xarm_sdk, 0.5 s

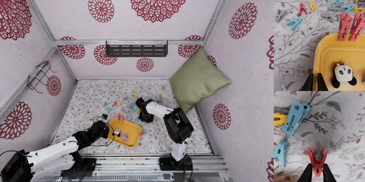R 285 -134 34, 8 -5 -100, -29 -96 3, 18. L 220 152 70, 65 -23 -72, -34 -94 0, 7. Camera -127 -61 883, 64 0 -77, -1 -100 0
right.set_servo_cartesian([284.5, -134.0, 33.6, 178.5, -5.1, -16.9])
right.set_gripper_position(178)
left.set_servo_cartesian([220.3, 152.4, 69.6, -179.8, -43.8, -20.0])
left.set_gripper_position(65)

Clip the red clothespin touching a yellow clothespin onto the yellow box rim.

right.set_servo_cartesian([285.6, -123.6, 23.2, 179.5, -4.4, -15.0])
right.set_gripper_position(132)
left.set_servo_cartesian([220.2, 152.4, 69.5, -179.8, -43.8, -20.1])
left.set_gripper_position(21)
